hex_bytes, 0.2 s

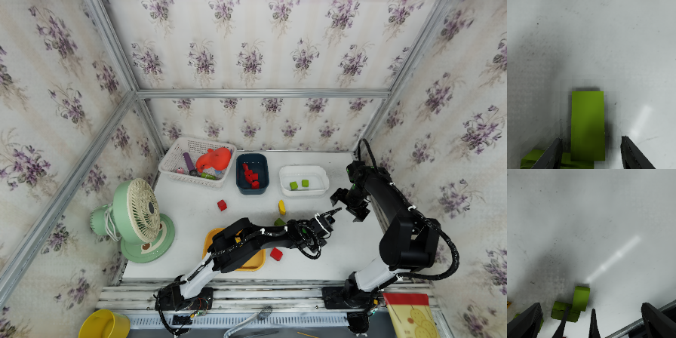R 385 764 415, 0 100 -1, 69 0 -72, 89. L 272 859 342, 48 82 31, 54 0 -84, 49. Camera 889, 1 77 64, 100 -1 0

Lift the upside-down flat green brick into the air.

80080080080080080001380180084B8067FB80574C
